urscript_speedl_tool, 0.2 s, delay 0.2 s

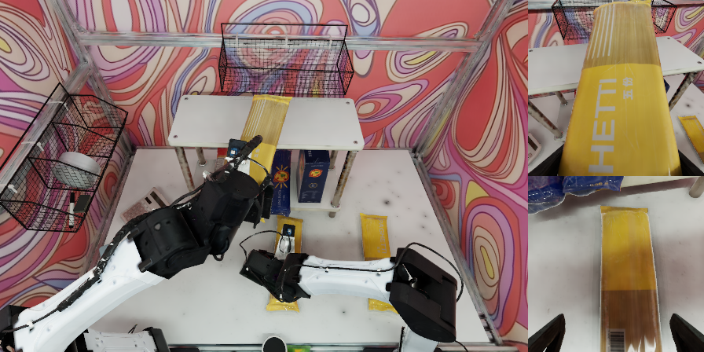R 57 811 359, 5 75 66, 99 7 -16, 93. L -29 483 380, 23 39 89, 97 0 -25, 80. Camera 891, 1 78 63, 100 -1 0

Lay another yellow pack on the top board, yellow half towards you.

speedl(in_tool([0.001, -0.002, -0.004, 0.01, -0.01, -0.01]), a=5) # right
rq_move(0) # right
speedl(in_tool([0.000, 0.000, 0.000, 0.07, 0.05, 0.00]), a=5) # left
rq_move(92) # left
